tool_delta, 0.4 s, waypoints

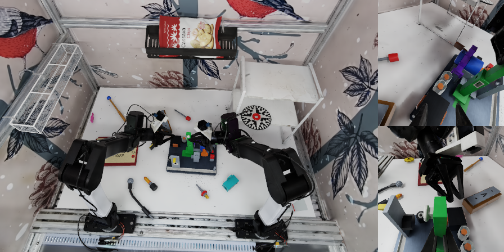R 11 783 436, -94 30 13, 14 0 99, 10. L -84 823 483, 87 42 27, 41 -31 -85, 32. Camera 932, 0 84 54, 100 0 0

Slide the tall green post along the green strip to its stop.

R502489507506505498490 L500500500500500500499
